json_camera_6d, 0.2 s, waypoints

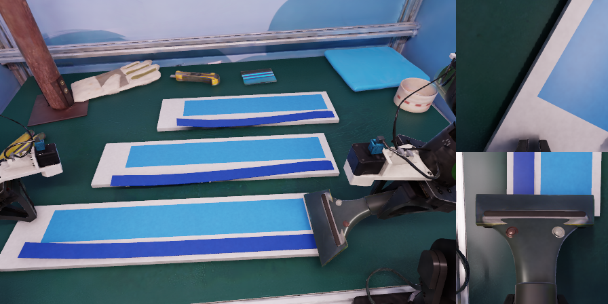R 225 76 426, -37 63 68, -4 -74 67, 29. L -358 111 522, 32 66 68, 52 48 -71, 9. Camera 462, -3 -70 -71
{"right": {"position": [0.225, 0.076, 0.426], "rotation": [-0.928, -0.223, -0.298, -0.036, -0.743, 0.668], "gripper": 0.029}, "left": {"position": [-0.358, 0.111, 0.522], "rotation": [0.791, -0.582, 0.191, 0.522, 0.478, -0.707], "gripper": 0.009}}

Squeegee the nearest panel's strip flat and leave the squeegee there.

{"right": {"position": [0.226, 0.093, 0.440], "rotation": [-0.971, -0.137, -0.196, -0.033, -0.736, 0.676], "gripper": 0.022}, "left": {"position": [-0.368, 0.118, 0.527], "rotation": [0.805, -0.548, 0.230, 0.528, 0.482, -0.699], "gripper": 0.008}}
